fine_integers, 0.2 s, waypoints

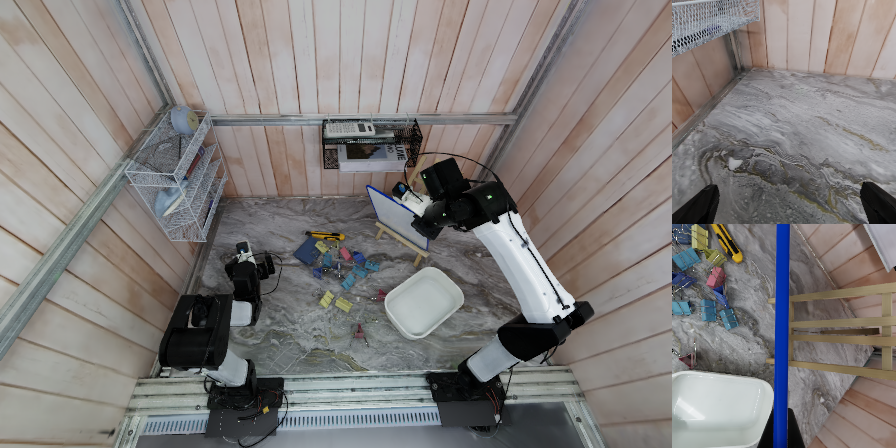R 339 -173 329, 55 6 -83, 67 -62 40, 6. L 386 338 92, 93 21 -30, 22 -97 0, 94. Camera -121 65 884, 63 -2 -78, -3 -100 0
33938,-17332,32862,25434,12510,8096,593,38561,33793,9240,-24133,-2686,-17711,9423

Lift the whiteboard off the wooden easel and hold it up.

34018,-17278,32852,25404,12511,8137,0,38564,33794,9247,-24130,-2686,-17714,9422
